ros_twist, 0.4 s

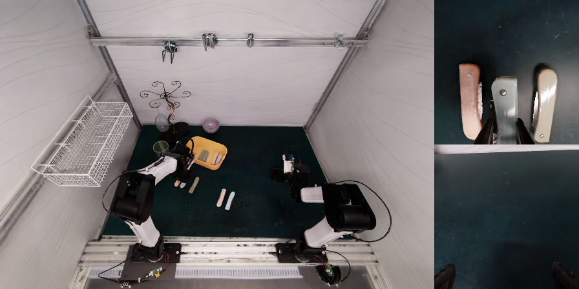R 386 -284 60, 85 17 -50, 14 -99 -10, 94. L 330 218 44, 19 -6 -98, -37 -93 -1, 24. Camera -121 56 872, 64 -1 -77, 0 -100 1

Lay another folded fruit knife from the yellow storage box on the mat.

right_twist: {linear: {x: 0.000, y: 0.000, z: 0.000}, angular: {x: 0.00, y: 0.00, z: 0.00}}
right_gripper: {position: 0.094}
left_twist: {linear: {x: -0.002, y: 0.002, z: -0.022}, angular: {x: 0.00, y: 0.00, z: 0.00}}
left_gripper: {position: 0.017}
